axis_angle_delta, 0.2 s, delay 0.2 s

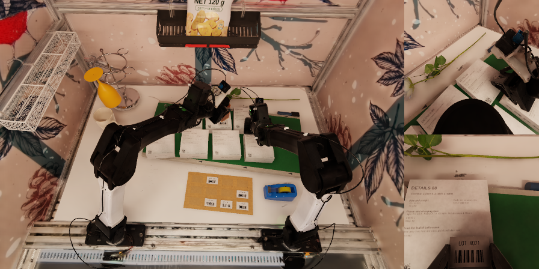R 457 -210 80, 70 -7 -71, -6 -100 4, 44. L 446 -68 200, 55 -67 -49, -78 -63 -1, 42. Camera -128 10 886, 54 1 -84, 3 -100 1

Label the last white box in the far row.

right position: 0.6 0.7 0.0; rotation: 0.55 -0.68 0.49 3.1; gripper: 3.4
left position: 0.3 -0.1 -1.5; rotation: 0.47 0.82 0.34 2.2; gripper: 0.0
